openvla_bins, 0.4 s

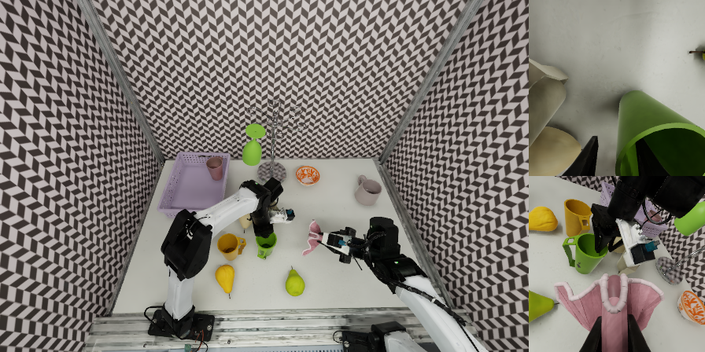R 185 199 724, -78 -8 62, 27 -94 21, 18. L 2 207 851, 13 66 74, 18 72 -67, 37. Camera 879, 1 -63 -77

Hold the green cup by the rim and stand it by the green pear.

128 128 128 128 128 128 0 128 128 128 128 128 128 85
